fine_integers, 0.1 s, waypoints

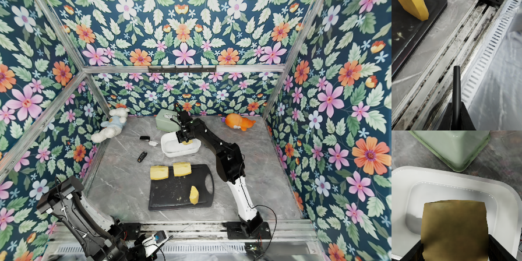R 469 3 111, 40 23 -89, 39 -92 -6, 68. L -58 85 92, 33 -58 -74, -87 -50 1, 9. Camera -112 -63 889, 63 0 -78, -1 -100 -1
46889,318,11106,-28584,-5604,-6735,6835,-5764,8513,9152,22831,-13144,8714,925

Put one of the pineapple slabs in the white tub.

47945,-21,6861,-29499,-4117,-5994,6588,-5863,8456,9219,22820,-13078,8799,52
